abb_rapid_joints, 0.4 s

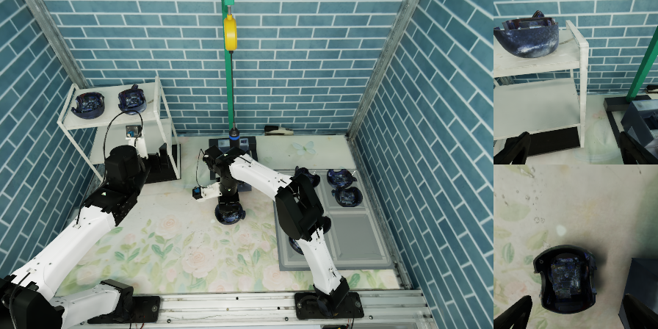R joints 43 126 109 -68 -5 -56, 323 11 89, 1 13 -99, 99 14 3, 91. L joints -18 66 53 -1 -17 -3, 391 232 314, 97 0 -24, 0 -100 -2, 89. Camera -148 -47 896, 62 -2 -78, -2 -100 1
T_ROB_R: MoveAbsJ [42.7,125.9,109.2,-67.6,-4.6,-55.6], vmax, fine, tool0;
T_ROB_R: g_MoveTo 91.2;
T_ROB_L: MoveAbsJ [-17.5,66.3,52.8,-0.9,-17.2,-3.2], vmax, fine, tool0;
T_ROB_L: g_MoveTo 89.3;

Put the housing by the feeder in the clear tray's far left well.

T_ROB_R: MoveAbsJ [43.4,126.6,109.2,-70.5,-3.5,-55.8], vmax, fine, tool0;
T_ROB_R: g_MoveTo 92.2;
T_ROB_L: MoveAbsJ [-18.1,73.7,68.5,-6.9,-31.2,-5.8], vmax, fine, tool0;
T_ROB_L: g_MoveTo 90.0;
